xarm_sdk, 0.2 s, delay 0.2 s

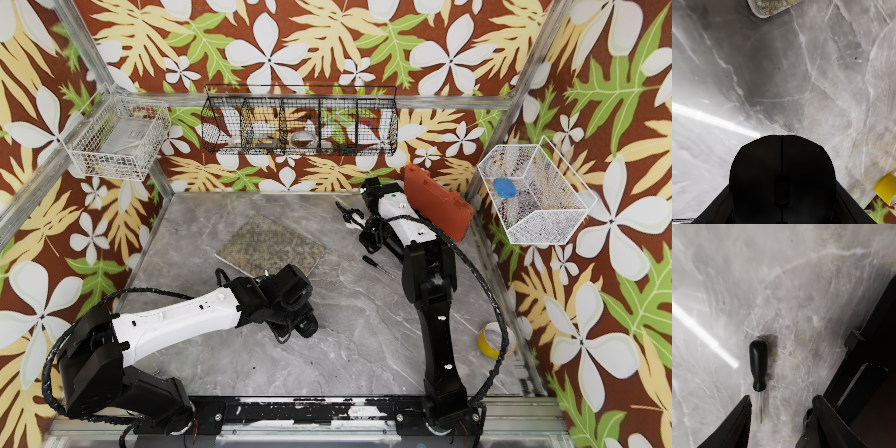R 454 -183 69, 6 -1 -100, 80 -60 5, 44. L 210 28 98, 24 -33 -91, 54 -74 40, 57. Camera -118 -57 882, 63 -1 -78, 0 -100 1
right.set_servo_cartesian([453.9, -182.9, 68.7, 177.0, -1.6, 53.5])
right.set_gripper_position(400)
left.set_servo_cartesian([210.0, 27.5, 97.8, 156.2, 0.0, 36.1])
left.set_gripper_position(510)

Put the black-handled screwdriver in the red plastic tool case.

right.set_servo_cartesian([436.6, -180.5, 62.6, 180.0, 1.3, 53.1])
right.set_gripper_position(403)
left.set_servo_cartesian([210.2, 27.3, 97.7, 156.2, 0.0, 36.0])
left.set_gripper_position(272)
